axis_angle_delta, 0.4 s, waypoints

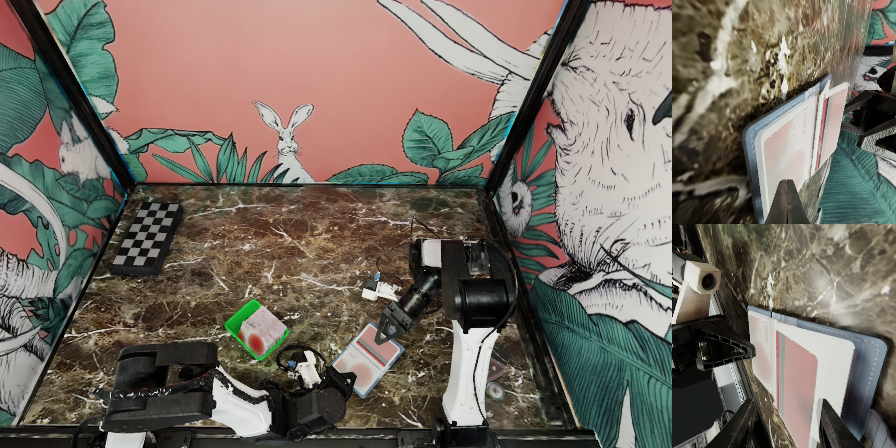R 223 -191 42, -51 60 -61, 45 -42 -79, 44. L 139 -115 21, 61 -59 -53, 38 -36 85, 0. Camera -128 -75 881, 63 -1 -77, 0 -100 1

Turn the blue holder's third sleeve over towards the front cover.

right position: -0.4 1.3 1.4; rotation: 0.80 0.37 -0.48 1.7; gripper: 4.4
left position: 0.5 -0.1 -0.7; rotation: 0.97 0.24 -0.04 0.6
